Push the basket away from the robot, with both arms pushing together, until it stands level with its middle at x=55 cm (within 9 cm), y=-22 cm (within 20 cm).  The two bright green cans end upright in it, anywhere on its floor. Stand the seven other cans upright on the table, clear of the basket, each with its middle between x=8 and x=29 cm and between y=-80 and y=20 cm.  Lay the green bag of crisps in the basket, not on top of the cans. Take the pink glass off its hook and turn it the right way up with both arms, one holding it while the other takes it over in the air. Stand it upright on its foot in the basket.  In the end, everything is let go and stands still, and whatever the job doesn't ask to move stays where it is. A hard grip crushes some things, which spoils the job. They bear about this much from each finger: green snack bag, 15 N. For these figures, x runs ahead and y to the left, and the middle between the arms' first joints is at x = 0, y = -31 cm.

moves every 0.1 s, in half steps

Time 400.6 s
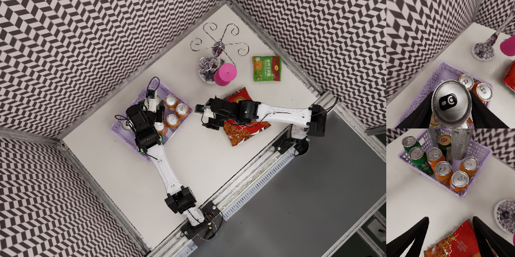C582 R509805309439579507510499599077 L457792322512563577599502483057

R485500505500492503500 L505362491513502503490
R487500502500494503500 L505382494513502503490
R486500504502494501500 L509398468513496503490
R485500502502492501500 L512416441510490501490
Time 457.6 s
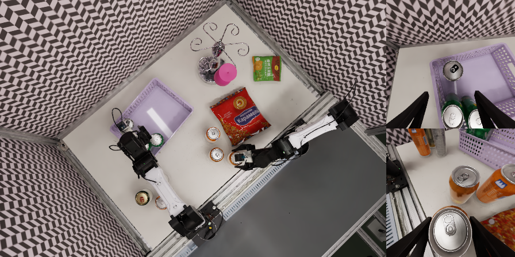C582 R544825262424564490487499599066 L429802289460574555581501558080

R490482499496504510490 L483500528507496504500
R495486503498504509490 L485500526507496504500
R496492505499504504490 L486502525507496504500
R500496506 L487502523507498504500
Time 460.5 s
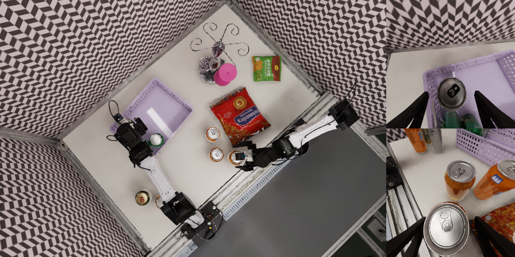C582 R545827264424565494489497599084 L423810299459572556581501559079

R491488489495498506500 L490528515
R492488488495498506500 L492524509
R494490489495498503500 L496528505
R495492493 L500540500
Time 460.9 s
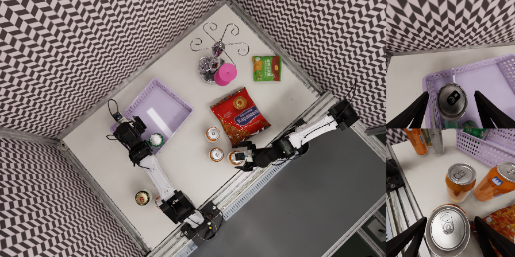C582 R544826263423564493489498599084 L422810301457569558581501559079

R497494495 L501548498
R498494496 L501552498
R497494497 L501552498
R497494497 L503550497
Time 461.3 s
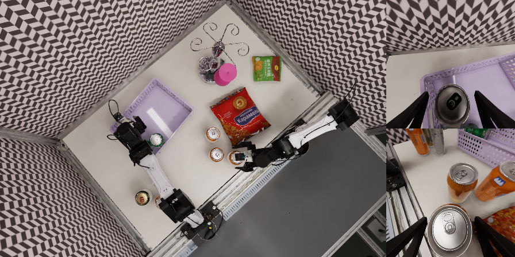C582 R545826262424564492488499599084 L422813302457570558581501559079

R497494500 L503542497
R497494500 L503536497
R497496500 L503532497
L502532494
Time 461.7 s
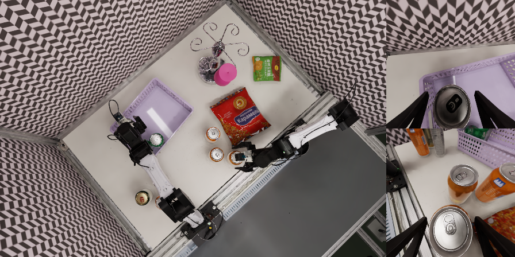C582 R544826262423564492488499599084 L421814302457569558581501559079

L504532493
L504532493
L502530494
L503520497
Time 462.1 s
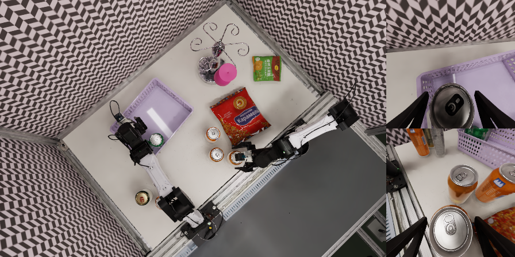C582 R544826262423564492488499599084 L422818301458571557581501559079

L501508498
hold
L500496500
hold
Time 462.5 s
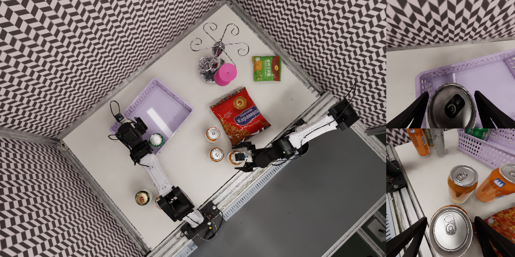C582 R544826262423564492488499599084 L422819301458571556581501559079

hold
hold
hold
hold
hold
L500496500
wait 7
R502484501 L500496500502500501460
R504468501 L500496500502500501460
R506456502 L500496500502500501460
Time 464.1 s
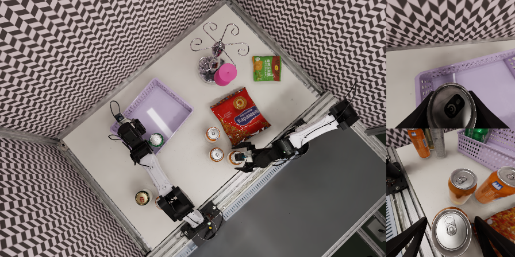C582 R543823262423563491488500599084 L422819301458571556581501559058

R510452506 L500498500502500501460
R517450515504500498500 L493456508508500507460
R520450523505500497500 L488412516516500512460
R520450531505500497500 L488384516516500512490
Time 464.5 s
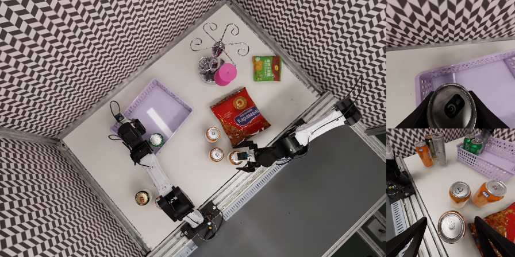C582 R544813262421561490488501599084 L422819301458571556581501559058

R519454536507500498500 L488356514516500512490
R518478543508500497506 L488332516518500513490
R518500531510496495506 L490350515518500513490
R516512533508496497500 L492352509516500512490
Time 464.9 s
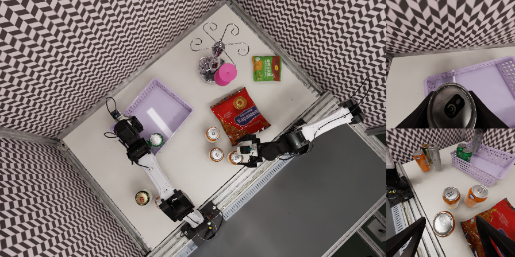C582 R544806268419559493492501600089 L421807302458571557581501559058

R514516536508494499500 L497358503513500509490
R512518532507494498500 L499370502513500509490
R513522533508494499500 L496364505515500510490
R512522532508492499500 L499368502512500508490
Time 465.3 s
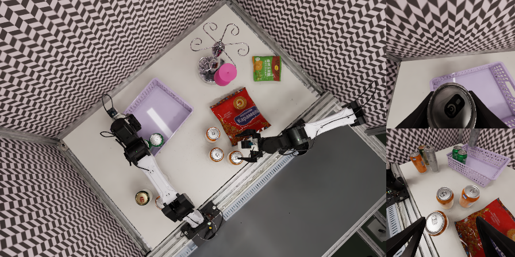C582 R545805274418557495493499600089 L421793302457570558581501559058

R511524539507494501500 L499360502510500506490
R509518529506492502500 L496386505510500506490
R507518525505490504500 L509410492506500505490
R506518529505490504500 L521430479
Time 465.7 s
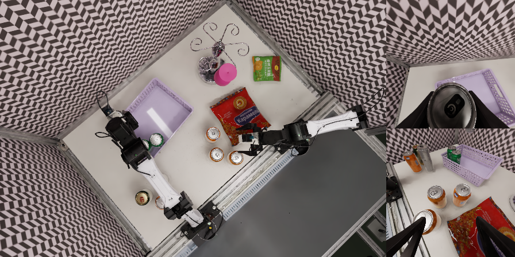C582 R546806282417556497494497600089 L422776301455566560581501559058

R505520537505492507500 L529424473
R506516521505490504500 L520426483
R505516515505488504500 L531438471509500505490
R503514521505488507500 L543460458507500504490
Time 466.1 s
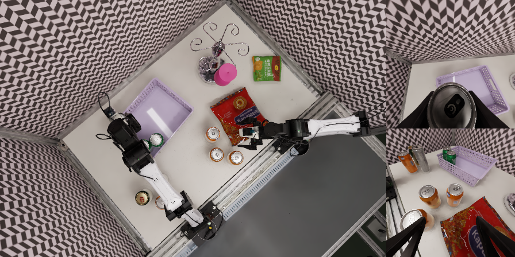C582 R546807287416554498495496600089 L425770298456568559581501559058

R503516532505490507500 L557464441507500504490
R504516522505490507500 L544432456516500512490
R502512515505488507500 L541410459524498518490
R503512518503488508500 L541412459527498518490
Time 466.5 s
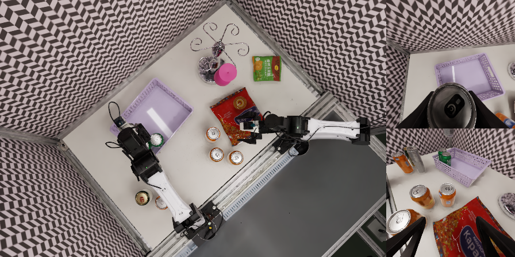C582 R546808294414552500497495600089 L435774288460574554581501559058

R505514528505490510500 L549432450522498514490
R504514520505490507500 L537438464521498513490
R502512515505486507500 L535438467519498514490
R503510518505486510500 L537442464519498514490
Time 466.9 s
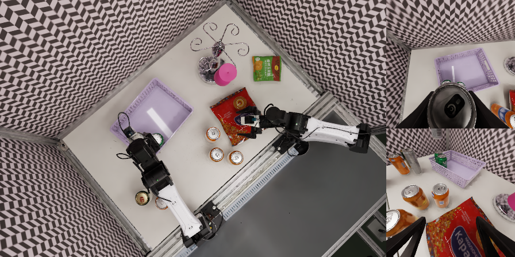C582 R546808301412548501498494600089 L444773279459573555581501559058

R503516530505490510500 L547450453518498513490
R504516517503488508500 L536448462519498512490
R502516513503486508500 L537444461521498513490
R501514517505488510500 L540450458519498512490
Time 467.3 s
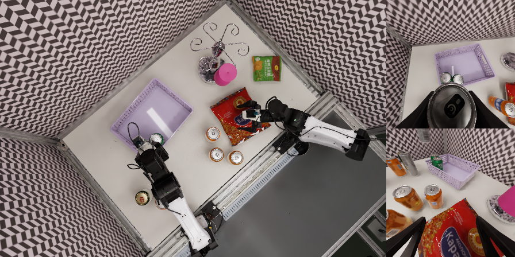C582 R547808307410544502499492600089 L453772270459572556581501559058

R503516527506490511500 L551460449516498509490
R502514515505490510500 L539456462516498509490
R502512515505488510500 L539458459515498508490
R503510518505488512500 L541466453512496508490
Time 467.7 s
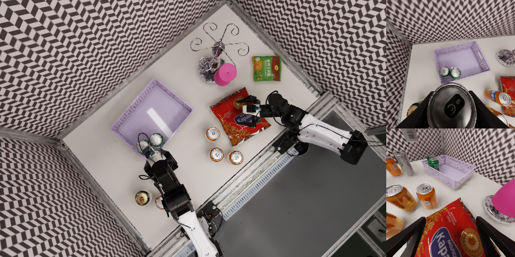C582 R547810313409541503499492600089 L460770264458569559582500558058

R505512528505490512500 L550476443510496506490
R504512517506490511500 L539474452509496505490
R502510513505488512500 L538474451510494504490
R504508517507488514500 L538480451509494505490
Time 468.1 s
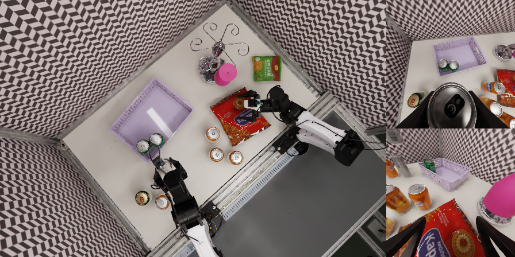C582 R547810319407537504500490600089 L469770255458569559582500557058

R506512527507492514500 L550490443507496504490
R505510515505490512500 L538486451507494504490
R504508514507490514500 L527502457510492504490
R504506517508490515500 L519526463509490502490
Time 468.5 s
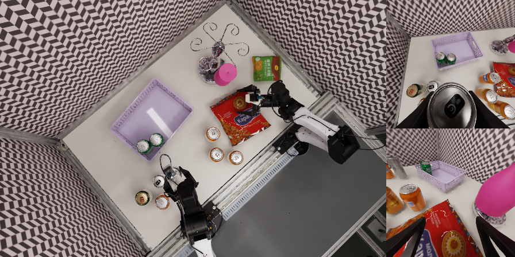C582 R548811327405531505502489599089 L478773246460569560583499556058

R506510527508492515500 L523546465507492504490
R507508514507492514500 L513522479510492504490
R505504515508492515500 L500522494513490506490
R505504515508492515500 L488532505514488505490
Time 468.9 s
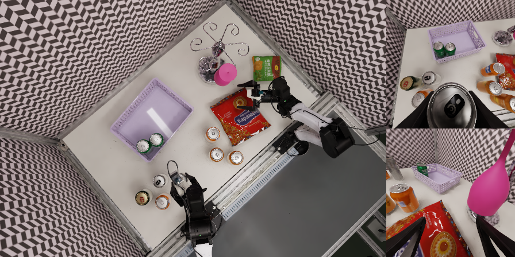C582 R548812333403525506503487599089 L483784240461571558583500556058

R507508525505492515500 L485552511513490506490
R507506514505492512500 L487528515516492506490
R505502515507492514500 L486520522520494507490
R503496518507494517500 L486520528523494507490
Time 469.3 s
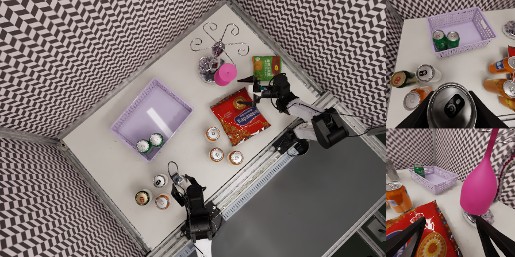C582 R549814339402519507504485599089 L483798239460573555582501558058

R503502527504496517500 L487538526523496507490
R503498518504494514500 L487522523520496507490
R503490524507494517500 L486520525520496507490
R500486530510494516500 L486512531522496509490
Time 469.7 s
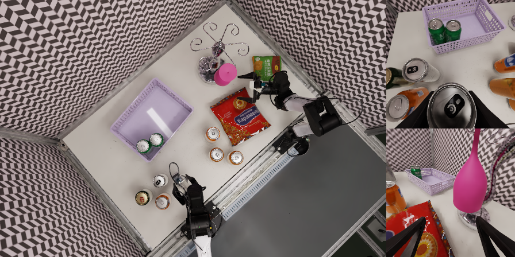C582 R549816344401514507505485599089 L483809239460573556582501558058

R501490535508496518500 L486518531522496509490
R501492520507496514500 L487504526520496507490
R498490514507496514500 L485492526520496507490
R495488514508496512500 L485484529522496509490
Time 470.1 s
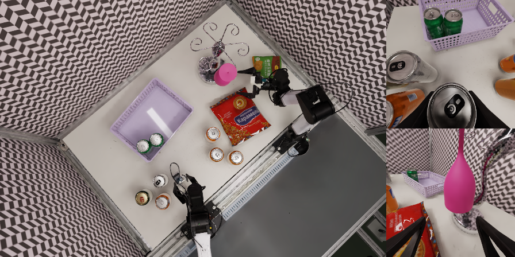C582 R548815350401507508507483598089 L483817239460572557582500558058

R497492519506496511500 L486486528520496507490
R501496511502498507500 L487480523517496507490
R500498506500498506500 L488476519515496508490
R500500503500498506500 L490478515510496506490
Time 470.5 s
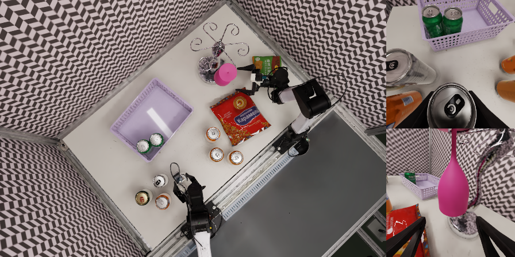C582 R548814353400502508508480598089 L483819240460571558582500558058

R499506507 L488482511509496505490
R499508507 L489488506505496504490
R501506508499498504500 L489492504502496504490
R500506506 L493496502
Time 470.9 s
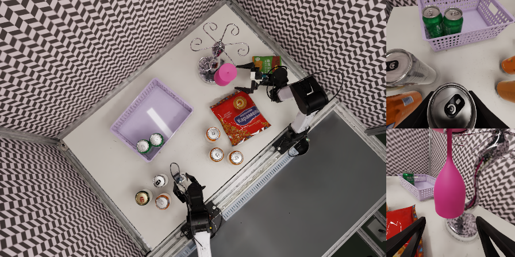C582 R547814356400500508508479597089 L483819240459571558582500558058

R502510501 L493496502
R503506497 L492494503
R504506495 L490494502
R504510495 L490496502
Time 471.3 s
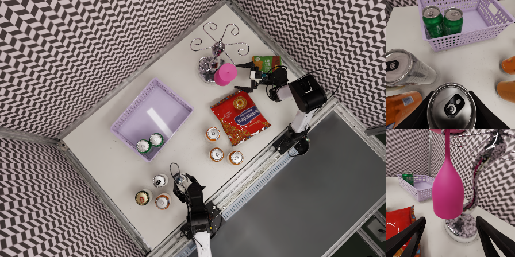C582 R547814356400498508508478597089 L483819240459571558582500558058

R505512494 L493496502
R504512495 L493494502
R504512495 L495496503
R502510494 L496496502
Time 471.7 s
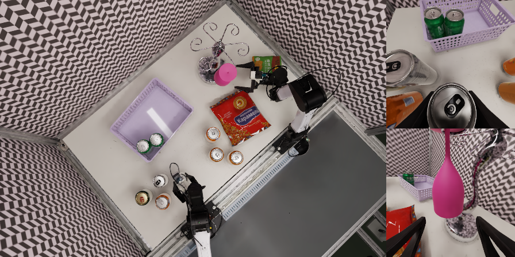C582 R547814356400499508508479597089 L482819240458570557581501559058

R502508494 L499496502
R502506494 L499496502
R501504496 L499496502
L499496502
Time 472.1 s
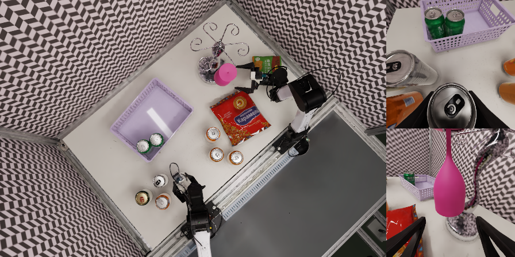C582 R547815356400499507507480598089 L482819240457570557581501559058

L499496502
L499496502
L502496501
L502496501
L502496501
L502496501
L502496501
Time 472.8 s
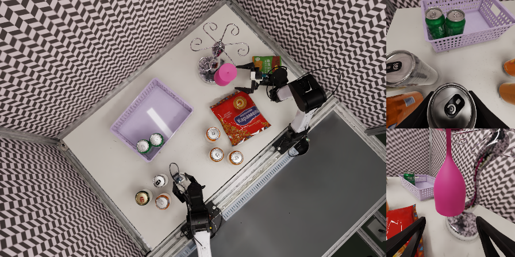C582 R547815355400499507507481598089 L482819240457570557581501559058

L502496501
L499496502
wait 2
L502496501
hold
R479498500 L502500501500502500505
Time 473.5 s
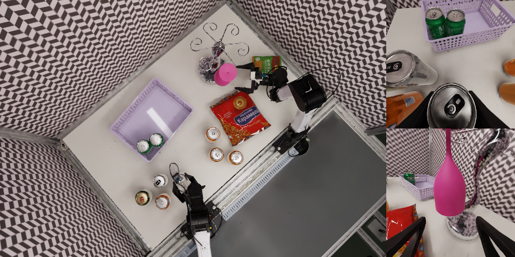C582 R547815355400500507507481598089 L482819240457570557580501559058

R459498501 L502502501
R441498504
R433498513
R439502521500506500500
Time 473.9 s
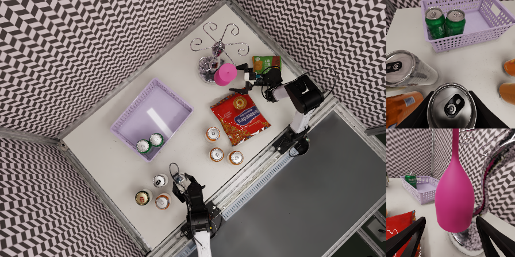C582 R540814353400499504504480598089 L482819240457570557581501559058

R445510523498508499500
R448510523498508499500 L502502501500500500518
R450510520501508498500 L502502501500500500518
R464508519501506498500 L501504498498500499512
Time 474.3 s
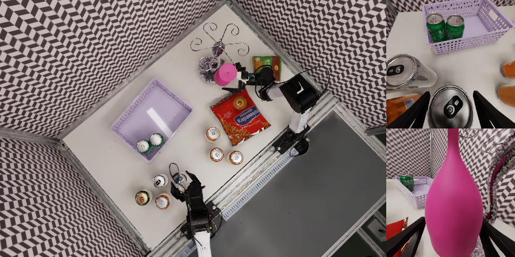C582 R531814355400499504505481598089 L481818241456568559580500560075

R480508517501506498500 L501512493494500498500
R490508518501506498500 L502514491493500496500
R491508513503504500495 L505512491493502496500
R492506512503504500495 L505512491494502498500
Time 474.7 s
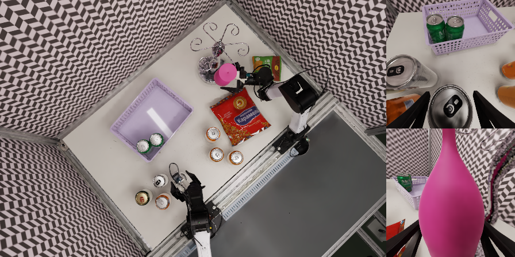C582 R530815355400500506506482598087 L481818241456568559580500560075

R492506512503504500490 L504512493494502498500
R491504511503504500490 L505510494494502498500
R493504508503502500490 L504508495
R496504505503502500490 L503508497
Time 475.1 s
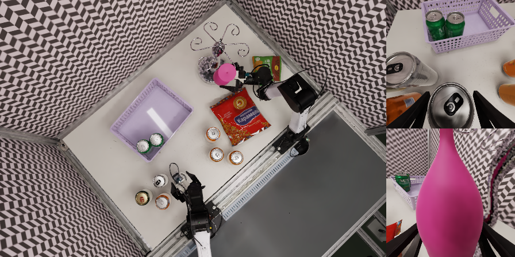C582 R529815356400500507506481598081 L482819240457569558581501559075

R499504504500502500495 L503504500
R500504503500502500495
R502504501498500499495
R500504500498500499505
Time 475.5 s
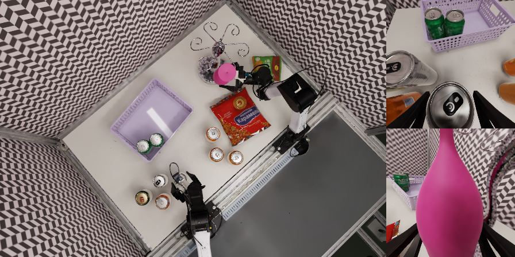C582 R529815357400499507507480598081 L482819240458570557581501559075

R501494498
R501486498
R501480498
R501480498
R501474498
R501468496
